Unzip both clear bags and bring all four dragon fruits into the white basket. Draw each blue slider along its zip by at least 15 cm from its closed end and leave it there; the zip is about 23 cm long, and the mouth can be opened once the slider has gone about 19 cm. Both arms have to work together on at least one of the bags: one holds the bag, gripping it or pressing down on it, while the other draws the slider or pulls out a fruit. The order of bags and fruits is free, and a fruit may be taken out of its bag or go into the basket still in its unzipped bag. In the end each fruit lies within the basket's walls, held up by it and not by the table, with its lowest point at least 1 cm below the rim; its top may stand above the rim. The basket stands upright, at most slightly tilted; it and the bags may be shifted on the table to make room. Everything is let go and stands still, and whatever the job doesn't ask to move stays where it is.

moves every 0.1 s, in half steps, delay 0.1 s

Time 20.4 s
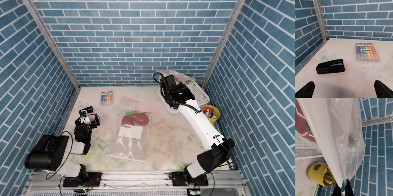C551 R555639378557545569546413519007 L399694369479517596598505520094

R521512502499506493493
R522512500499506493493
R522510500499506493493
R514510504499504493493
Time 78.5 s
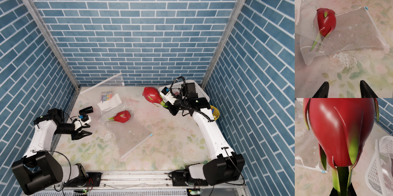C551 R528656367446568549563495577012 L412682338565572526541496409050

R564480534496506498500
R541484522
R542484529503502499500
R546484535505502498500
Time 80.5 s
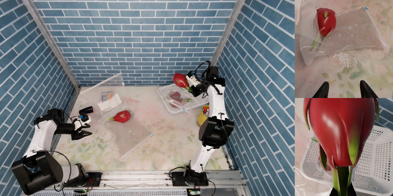C551 R571666400472579555584493554012 L412682338565572526541496409050

R569520562505518489500
R561514552506516492500
R561520550504518491500
R563522551502518490500
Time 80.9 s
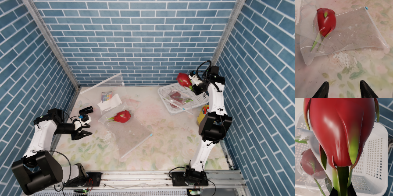C551 R579671407479581555588490547012 L412682338565572526541496409050

R567522557505520489500
R560522547504518491500
R554524538501516492500
R548514535504514491500
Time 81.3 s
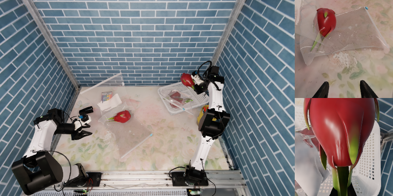C551 R586677413487583554590488541012 L412682338565572526541496409050

R544508536506514492500
R540510528503512493500
R538508527505510493500
R536506524504510495500
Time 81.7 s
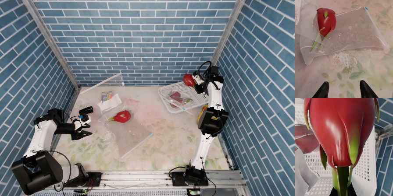C551 R590680417492583555592485537012 L412682338565572526541496409050

R531506520504508495500
R528502521504508495500
R526504520503508497500
R527504518503508497500
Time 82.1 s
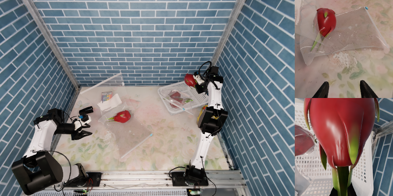C551 R593681419495584555592483534012 L412682338565572526541496409050

R523504512503506497500
R520502509
R517498507
R516498509
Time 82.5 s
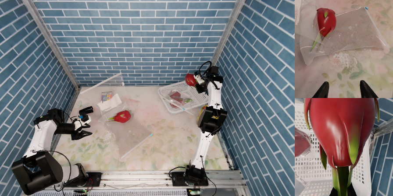C551 R594682419496584554593483533012 L412682338565572526541496409050

R514498508
R514498508
R514498508
R510496508
R505496509
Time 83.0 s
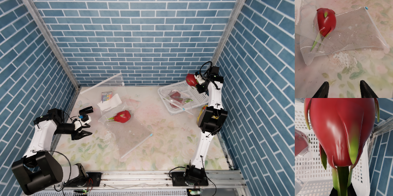C551 R595682420497584555593482532012 L412682338565572526541496409050

R500494504
R498496504
hold
hold
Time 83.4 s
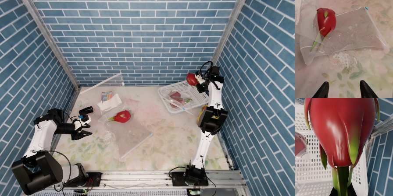C551 R596682420498583556593482531012 L412682338565572526541496409050

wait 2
R497528497494500500500
R497560497489500500500
R498558495489500500500
R499576493487500501500
R497580497487500501500
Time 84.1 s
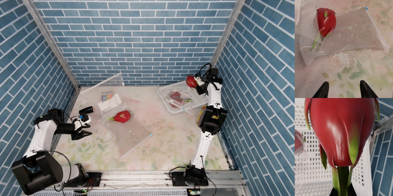C551 R596688420498585553593483531012 L412682338565572526541496409050

R496568498489500500500
R495574496487500499500
R493570497489500500500
R491568496489500500500
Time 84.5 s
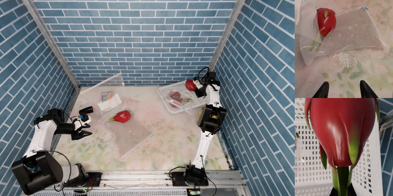C551 R597697419499587549594484531012 L412682338565572526541496409050

R493556497491500501500
R493552497491498501500
R493546495491498501500
R492546494491498501500
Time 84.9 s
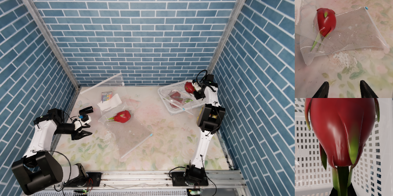C551 R597703420499588547594484531012 L412682338565572526541496409050

R490548492488498502500
R489546491488498502500
R489544491491498501500
R489540491491498501500
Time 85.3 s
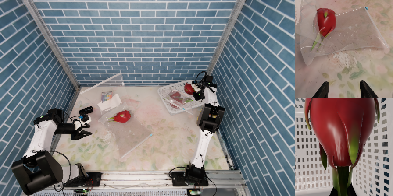C551 R597707420499589545594485532012 L412682338565572526541496409050

R490536492491498501500
R490530493493498501500
R490528493493498501500
R490526493493498501500
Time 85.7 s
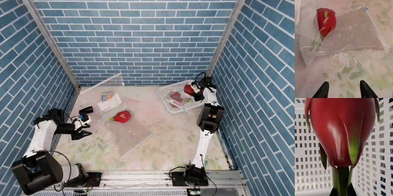C551 R596709419499590544594486532012 L412682338565572526541496409050

R490524493493498501500
R490524493493498501500
R490524493493498501500
R492522494
R494516493
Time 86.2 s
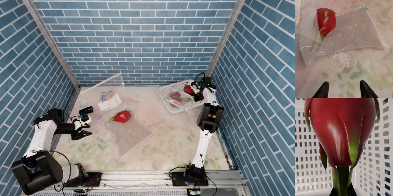C551 R596711419499590543594486532012 L412682338565572526541496409050

R496508494
R496508494
R496508494
R496508494
R496508494
R496508494
R496506494
R496506494
R498506495
R498506495
R498506495
R498504495
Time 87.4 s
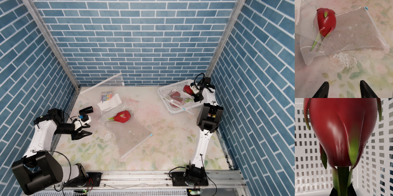C551 R595712419498591542594487533012 L412682338565572526541496409050

hold
hold
hold
hold
R501498498500500500538
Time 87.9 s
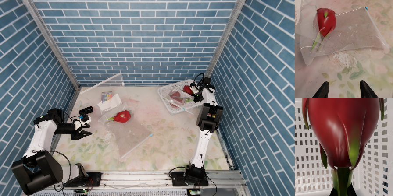C551 R595712419498591541594487533012 L412682338565572526541496409050

R501498498500500500538
R503492503504500500523
R503488508507500499500
R504488510507500499500
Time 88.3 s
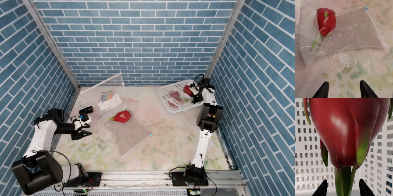C551 R595714417498593538594489533049 L412682338565572526541496409050

R505480513510500498500
R507438514510500498500
R508400508507500499500
R509364504512500498500
